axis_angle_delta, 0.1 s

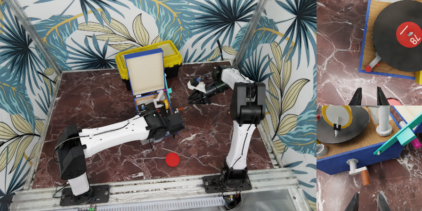R 382 -200 110, -4 81 -58, 99 -5 -14, 28. L 208 18 154, 47 16 -87, 33 -94 0, 23. Camera -139 -7 882, 55 -3 -84, -8 -100 -1

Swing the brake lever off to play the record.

right position: 0.0 0.0 0.0; rotation: 0.05 -1.00 -0.01 0.1; gripper: 2.8
left position: 1.0 0.6 -2.1; rotation: 0.64 0.65 -0.42 0.4; gripper: 2.2
